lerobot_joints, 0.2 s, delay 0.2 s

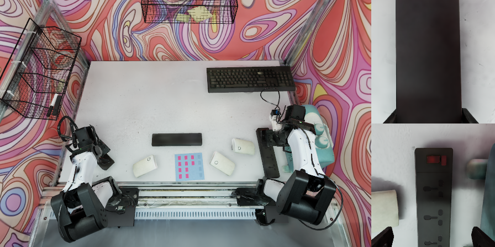R joints -18 68 44 -53 -4 -20, 219 -362 90, 26 0 -97, 3 -100 1, 80. L joints 22 58 21 -28 -10 -23, 187 406 31, 32 30 -90, 73 -68 4, 57. Camera -142 -2 945, 46 1 -89, 0 -100 -1
{"right_j1.pos": -17.7, "right_j2.pos": 67.5, "right_j3.pos": 44.1, "right_j4.pos": -52.5, "right_j5.pos": -4.3, "right_j6.pos": -19.5, "right_grip.pos": 87, "left_j1.pos": 21.5, "left_j2.pos": 57.6, "left_j3.pos": 21.1, "left_j4.pos": -28.2, "left_j5.pos": -9.7, "left_j6.pos": -22.7, "left_grip.pos": 61}

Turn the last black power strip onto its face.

{"right_j1.pos": -18.4, "right_j2.pos": 68.1, "right_j3.pos": 42.3, "right_j4.pos": -54.1, "right_j5.pos": -4.0, "right_j6.pos": -20.3, "right_grip.pos": 87, "left_j1.pos": 21.7, "left_j2.pos": 57.9, "left_j3.pos": 20.3, "left_j4.pos": -28.9, "left_j5.pos": -11.1, "left_j6.pos": -23.4, "left_grip.pos": 17}
